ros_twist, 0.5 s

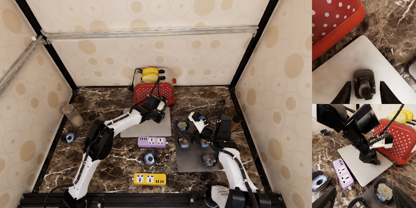R 294 -213 189, 59 74 -31, 78 -62 0, 86. L 462 -94 45, 45 -40 -80, -65 -76 0, 45. Camera -110 -72 903, 61 0 -79, -4 -100 -3

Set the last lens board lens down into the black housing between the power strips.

right_twist: {linear: {x: 0.000, y: 0.000, z: 0.000}, angular: {x: 0.00, y: 0.00, z: 0.00}}
right_gripper: {position: 0.087}
left_twist: {linear: {x: 0.001, y: -0.001, z: -0.003}, angular: {x: 0.00, y: 0.00, z: 0.00}}
left_gripper: {position: 0.044}
